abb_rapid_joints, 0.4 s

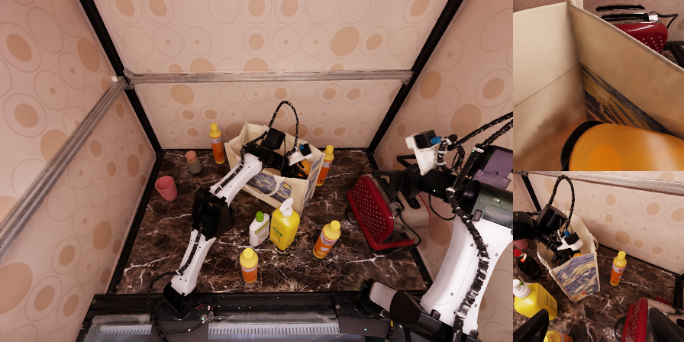R joints -24 66 102 -76 -51 -34, 254 -296 433, 80 45 -41, 49 -87 0, 95. L joints -36 136 135 -46 46 36, 411 -128 217, -3 -86 -51, -100 1 4, 34. Camera -129 60 881, 64 -1 -77, -1 -100 0
T_ROB_R: MoveAbsJ [-24.5,66.2,102.0,-75.8,-51.3,-34.0], vmax, fine, tool0;
T_ROB_R: g_MoveTo 94.6;
T_ROB_L: MoveAbsJ [-36.1,135.6,134.8,-46.3,45.9,35.5], vmax, fine, tool0;
T_ROB_L: g_MoveTo 34.4;

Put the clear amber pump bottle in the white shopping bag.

T_ROB_L: MoveAbsJ [-35.1,134.6,136.4,-46.2,48.0,36.0], vmax, fine, tool0;
T_ROB_L: g_MoveTo 51.2;
